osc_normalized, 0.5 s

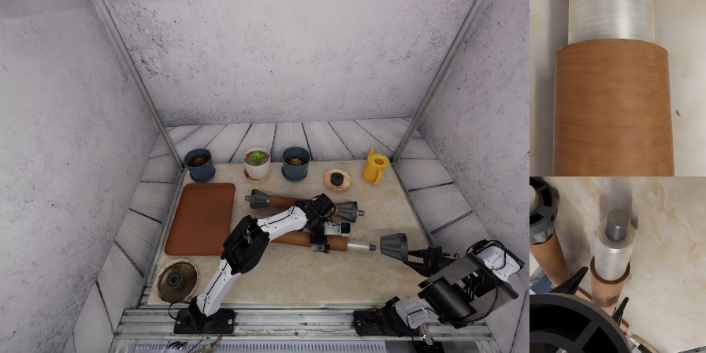R 171 -385 141, 49 61 -63, -81 3 -59, 25. L 279 -151 48, -8 -50 -86, -99 15 1, 87. Camera -123 50 924, 65 5 -76, 1 -100 -5

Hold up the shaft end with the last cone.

[0.000, 0.000, 0.000, 0.000, 0.000, 0.000, 1.00, -0.002, -0.018, -0.030, -0.003, -0.003, 0.000, -1.00]
